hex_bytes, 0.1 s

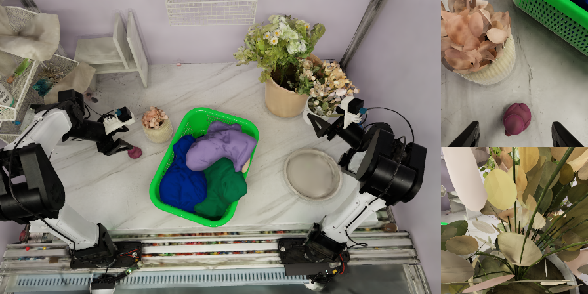R 309 673 493, -66 -5 75, 75 -4 66, 86. L -305 750 432, 58 78 24, 36 2 -93, 65. Camera 859, 0 88 47, 100 0 0

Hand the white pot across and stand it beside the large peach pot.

7DA8B67DD7B97F87F72177DD7FE80A8067ED8064D5
